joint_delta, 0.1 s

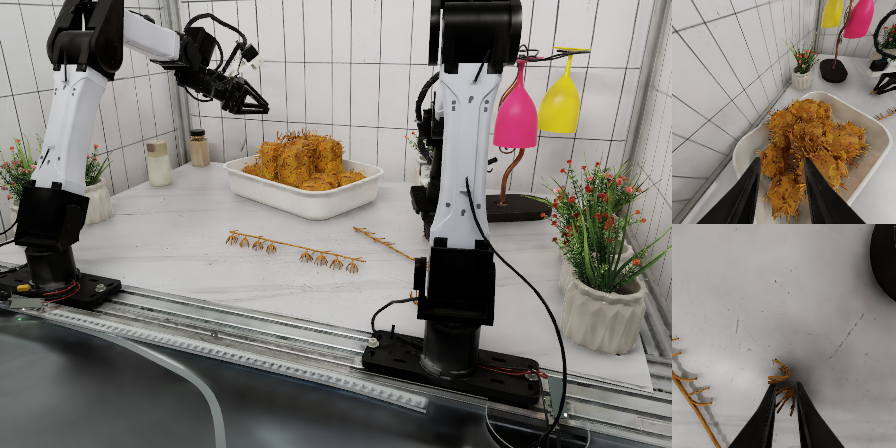R joints 9 104 60 -25 -6 -13, 379 -223 19, 33 15 -93, 41 -91 0, 19. L joints 4 120 104 -27 50 43, 543 211 208, 50 -74 -45, -86 -50 -12, 42. Camera -503 -342 385, 87 31 -37, 34 -94 -1

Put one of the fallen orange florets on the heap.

R511430481507504517481 L500500500500500500501
